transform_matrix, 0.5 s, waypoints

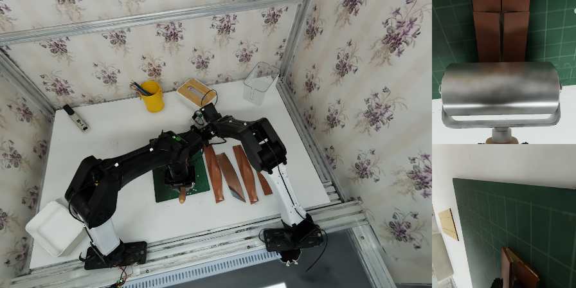R 419 62 20, -2 82 -57, 2 -57 -82, 6. L 197 67 72, -22 0 -98, 1 -100 0, 22. Camera -96 -36 877, 50 -3 -86, -9 -100 -1
right matrix: 1.000 0.017 -0.019 0.419 0.025 -0.572 0.820 0.062 0.003 -0.820 -0.572 0.020; gripper: 0.006
left matrix: 0.975 0.012 -0.220 0.197 0.011 -1.000 -0.002 0.067 -0.220 -0.001 -0.975 0.072; gripper: 0.022

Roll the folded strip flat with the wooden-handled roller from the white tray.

right matrix: 1.000 -0.009 -0.016 0.417 0.007 -0.602 0.798 0.056 -0.017 -0.798 -0.602 0.019
left matrix: 0.977 0.010 -0.213 0.192 0.010 -1.000 0.002 0.067 -0.213 -0.004 -0.977 0.052; gripper: 0.000
